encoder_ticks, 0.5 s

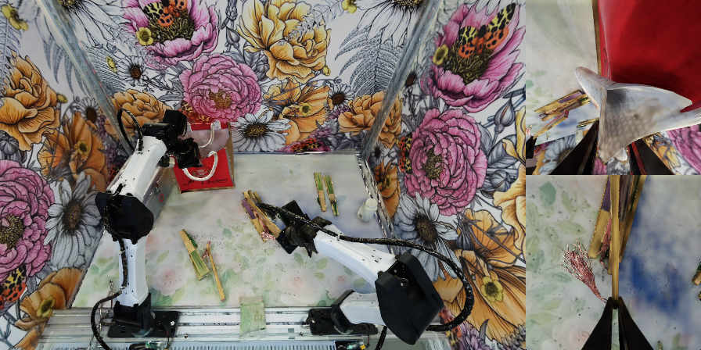R joints 35 75 44 -33 4 -10, 250 -145 88, 40 18 -90, 66 -74 14, 7. L joints -9 128 136 -73 13 -110, 501 176 217, 38 -30 -88, 92 18 34, 35. Camera -134 -59 878, 65 -1 -76, -1 -100 0
2448,2903,2545,1672,2092,1937,7,1942,3501,3595,1220,2199,793,35

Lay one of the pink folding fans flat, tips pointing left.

2521,2810,2469,1726,2141,1741,3,1952,3503,3705,1081,2195,824,35
